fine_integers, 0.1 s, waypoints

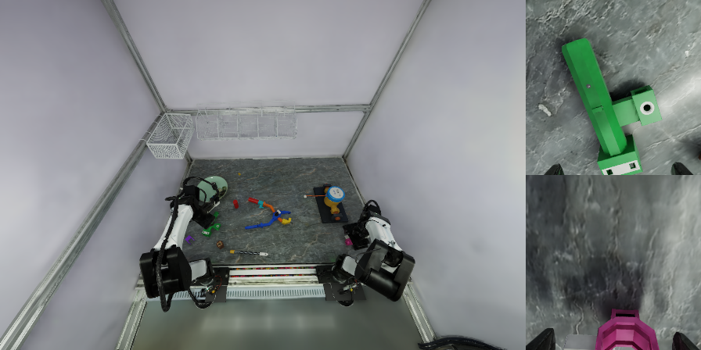R 142 -395 31, 1 -1 -100, -98 -20 0, 70. L 233 322 102, 16 -9 -98, -58 -81 -2, 62. Camera -108 38 889, 62 0 -78, -2 -100 -1
14219,-39543,3132,24311,-19885,123,7043,23268,32174,10150,29407,-9523,2784,6177

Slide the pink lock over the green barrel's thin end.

14177,-39561,3144,24348,-19845,213,7180,19860,34227,7270,30306,-5730,3506,6242
